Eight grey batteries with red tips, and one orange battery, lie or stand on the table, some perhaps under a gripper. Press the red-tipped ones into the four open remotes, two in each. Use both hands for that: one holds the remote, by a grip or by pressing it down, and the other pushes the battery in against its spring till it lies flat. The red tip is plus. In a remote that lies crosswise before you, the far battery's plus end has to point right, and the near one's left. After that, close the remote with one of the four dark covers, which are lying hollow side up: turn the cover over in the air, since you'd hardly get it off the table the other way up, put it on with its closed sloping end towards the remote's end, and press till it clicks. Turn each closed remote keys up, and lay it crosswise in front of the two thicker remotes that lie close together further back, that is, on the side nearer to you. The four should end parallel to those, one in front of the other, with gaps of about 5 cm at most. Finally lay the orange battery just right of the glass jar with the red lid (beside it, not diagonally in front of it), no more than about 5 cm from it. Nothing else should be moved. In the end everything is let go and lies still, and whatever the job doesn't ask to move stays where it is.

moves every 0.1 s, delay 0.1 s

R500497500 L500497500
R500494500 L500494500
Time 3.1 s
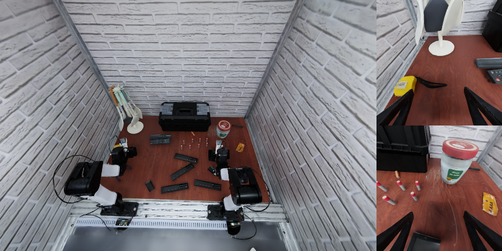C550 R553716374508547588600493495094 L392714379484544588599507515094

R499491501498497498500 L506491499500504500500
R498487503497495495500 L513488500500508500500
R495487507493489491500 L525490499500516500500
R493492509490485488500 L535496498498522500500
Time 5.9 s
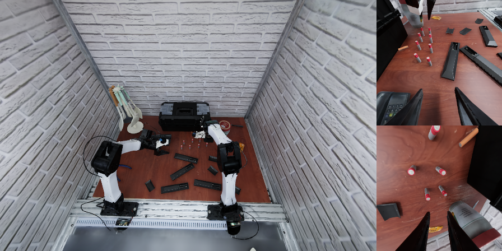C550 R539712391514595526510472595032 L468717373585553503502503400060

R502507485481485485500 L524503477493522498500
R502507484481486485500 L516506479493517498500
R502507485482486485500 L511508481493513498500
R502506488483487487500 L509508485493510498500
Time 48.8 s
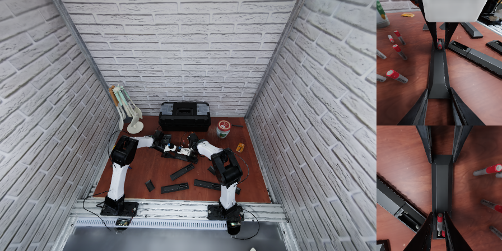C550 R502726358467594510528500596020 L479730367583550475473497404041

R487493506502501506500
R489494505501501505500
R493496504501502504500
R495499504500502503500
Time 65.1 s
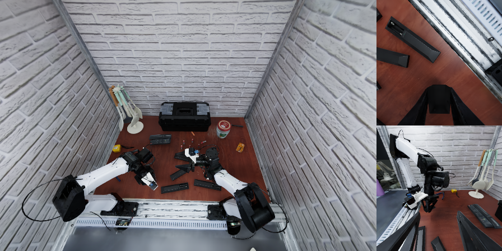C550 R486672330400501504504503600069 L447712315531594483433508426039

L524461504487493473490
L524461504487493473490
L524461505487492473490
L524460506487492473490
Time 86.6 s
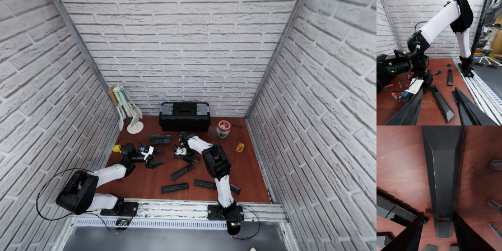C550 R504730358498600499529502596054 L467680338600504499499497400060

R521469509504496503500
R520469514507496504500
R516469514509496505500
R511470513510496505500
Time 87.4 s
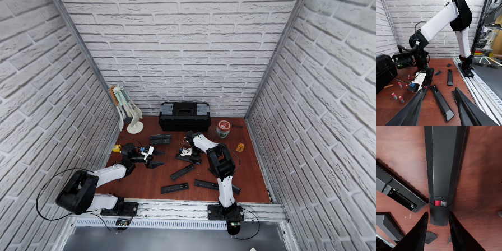C550 R514728356500600492526508596029 L467680338600504499499497400060

R508473516510498504500
R505473516511498504500
R503473515511498504500
R500473516511498504500
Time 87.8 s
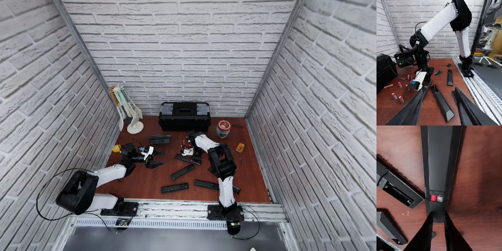C550 R516728356500600491525508596020 L467680338600504499499497400060

R499473517511498504500
R499473517511499504500
R499473517511499504500
R499475516510500504500
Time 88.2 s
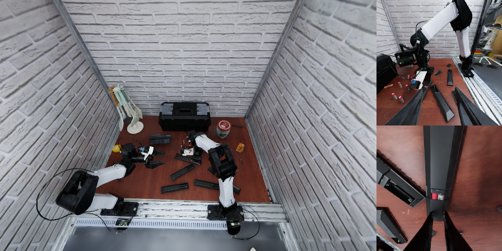C550 R516726356500600493524507597020 L467680338600504499499497400060

R498482514508500503500
R498490511505500502500
R498496508503500501500
R499499504
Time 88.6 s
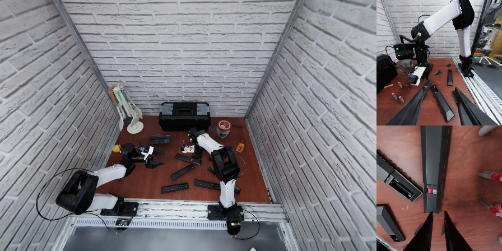C550 R516721359497600499524501597020 L467680338600504499499497400060

R500500502
hold
hold
hold
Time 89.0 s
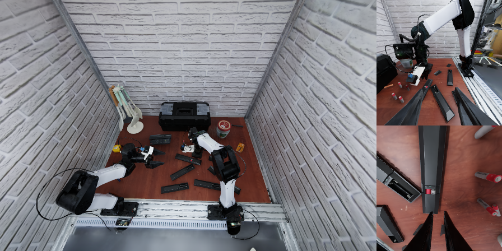C550 R516721360496600500523501597020 L467680338600504499499497400060

R511500492500504500495
R522499483500509500495
R532502475500508500500
R536504471499506499500
R526511480
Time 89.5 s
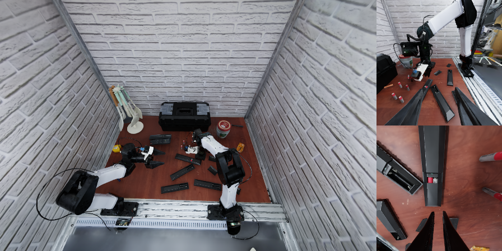C550 R523720355496600501529500596016 L467680338600504499499497400060

R517518487
R507522494
R503523495
R498522497
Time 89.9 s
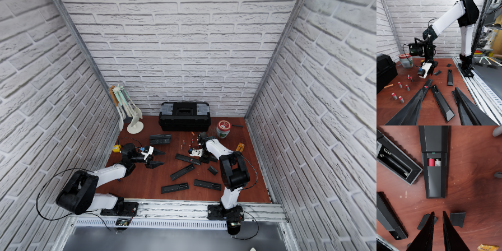C550 R528723352496600502532499595016 L467680338600504499499497400060

R496523497
R493522497497499499500
R491520495496500499500
R492517493496500499500
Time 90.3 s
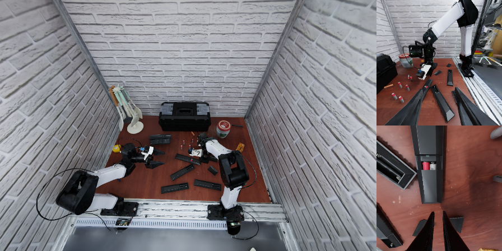C550 R527726354495600505531497595016 L467680338600504499499497400060

R490514493496500499500
R491512494496501499500
R490512495496501499500
R489511496496501499500
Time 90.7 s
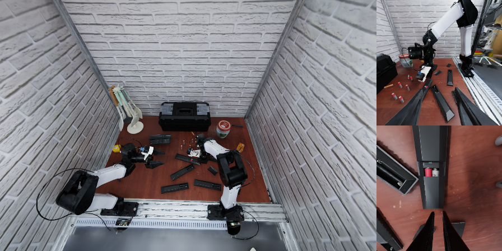C550 R525727354495600504530498595016 L467680338600504499499497400060

R489509498497501499500
R489509498497501499500
R493509496496501498500
R496510495496501498500
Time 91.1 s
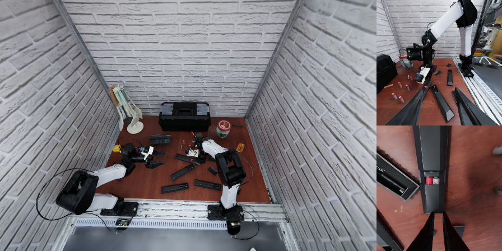C550 R522727355495600504530497595016 L467680338600504499499497400060

R498510494496501498500
R499510492496501498500
R499510492496501498500
R499510492496500498500
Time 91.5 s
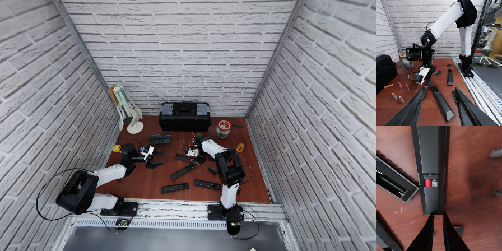C550 R522727356495600505531497595016 L467680338600504499499497400060

R499509493496500498500
R501507494497500499500
R501506495497500499500
R501506495497500499500
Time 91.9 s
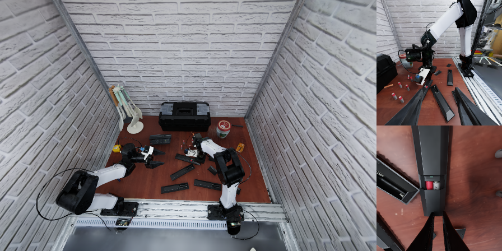C550 R521728355496600504531498595016 L467680338600504499499497400060

R501506495497500499500
R501506495
R501506495
R501506495
R501506495
R501506495
R501506495
R501506495
R501500498
R501494500
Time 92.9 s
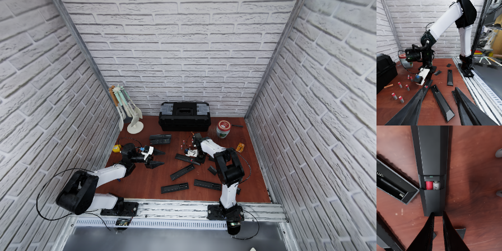C550 R521728355496600503531498595016 L467680338600504499499497400060

R500488500
R500483500
R504481498
R507481498
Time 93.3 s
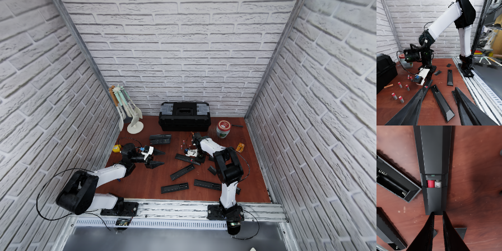C550 R521727354497600499531502595016 L467680338600504499499497400060

R514484496
R520485494504500502500
R519485495504499502500
R515487500505499502500
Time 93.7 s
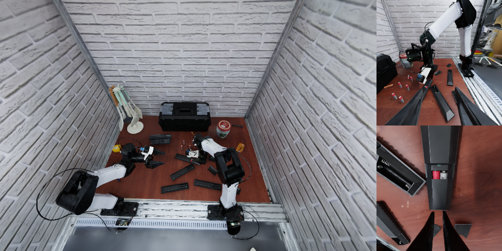C550 R525727351499600496532504595016 L467680338600504499499497400060

R510490504506498502500
R508495503506498502500
R506497505506498503500
R503494509507498503500
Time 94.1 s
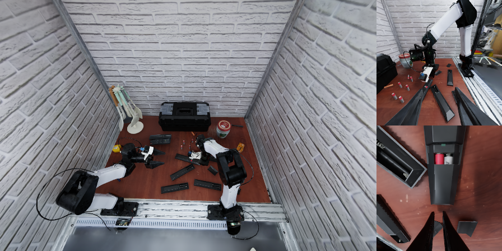C550 R528729349499600494532506595016 L467680338600504499499497400060

R500493511508499503500
R499495511507499503500
R499497509506499503500
R498497509506499502500
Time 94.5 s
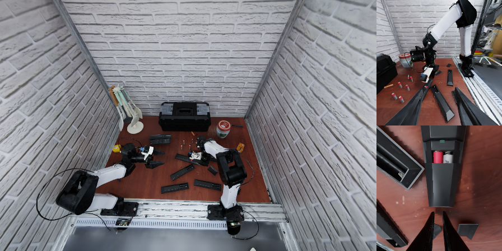C550 R528730350498600496532504595016 L467680338600504499499497400060

R497498508505499502500
R498497507504499502500
R499497506504500502500
R500496505503500502500
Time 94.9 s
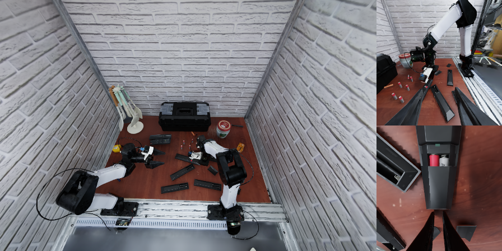C550 R528731351498600498532502595016 L467680338600504499499497400060

R500496505503500502500
R500496504503499502500
R500496504503499502500
R500496504
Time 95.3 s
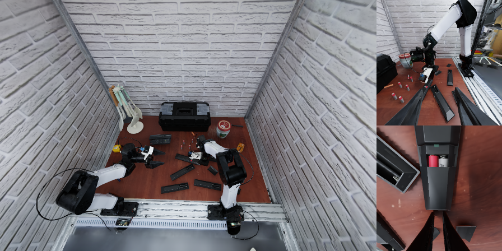C550 R528731351498600499532502595016 L467680338600504499499497400060

R499495503
R499495503
R499495502
R499495502
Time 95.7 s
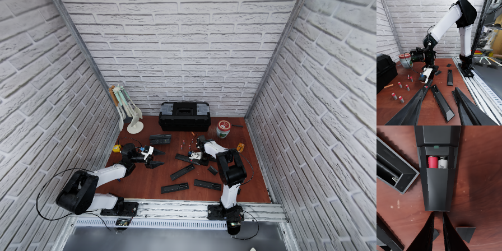C550 R527731351497600500531501595016 L467680338600504499499497400060

R500495501
R500497501
hold
hold
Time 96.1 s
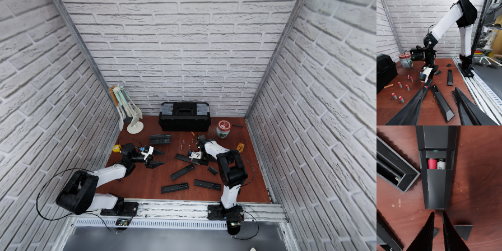C550 R527730352496600501530500595016 L467680338600504499499497400060

hold
R498501500
R496502500
R494502501
R491502502
R489502503
R487502504
R489502505
R490503505
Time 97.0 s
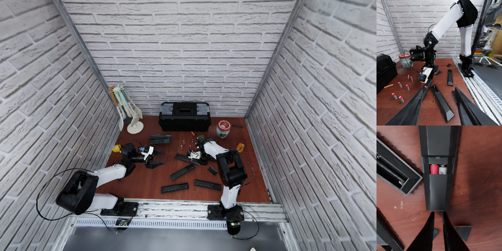C550 R525729352496600502530499595016 L467680338600504499499497400060

R490505504
R490505502
R490505502
R491504502
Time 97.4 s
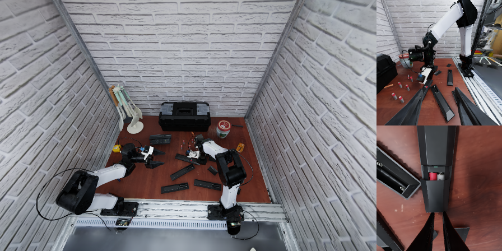C550 R524729353495600503530499595016 L467680338600504499499497400060

R493505502498502498500
R494505501498501498500
R496506500498501498500
R497506500498501498500
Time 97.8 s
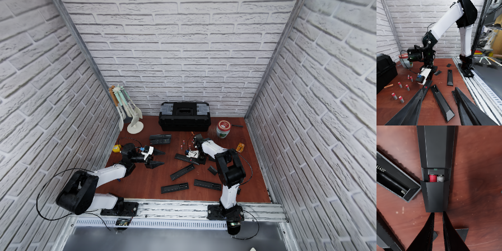C550 R522729354495600503530499595016 L467680338600504499499497400060

R497506500497501498500
R497506500497501498500
R498505500
R499503499
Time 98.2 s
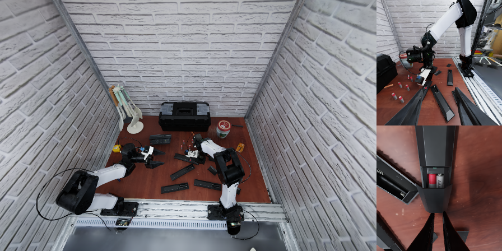C550 R521730354496600501531500595016 L467680338600504499499497400060

hold
hold
hold
hold
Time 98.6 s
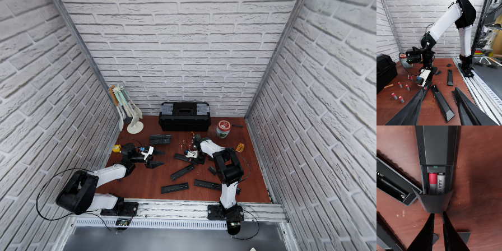C550 R521730354496600501531501595015 L467680338600504499499497400060

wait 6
R502500499
R504499499
R507499498
R509498497
R508498496
R510498495
R512498494
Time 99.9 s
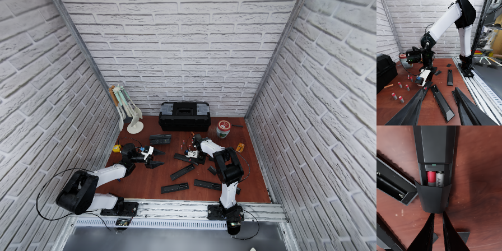C550 R522730354497600500531501595015 L467680338600504499499497400060

R511498494
R510497495
R508495495
R507494496502499501540
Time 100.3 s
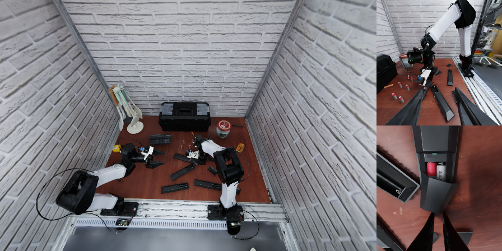C550 R524731353498600499531502595015 L467680338600504499499497400060

R505493498503499501540
R504494499503499501525
R504494499503500501505
R504495499
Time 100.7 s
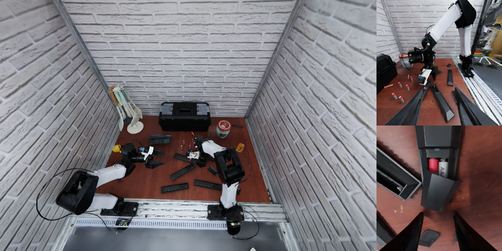C550 R525731352498600499531502595057 L467680338600504499499497400060

R503495501
R502497502
R501500501
hold
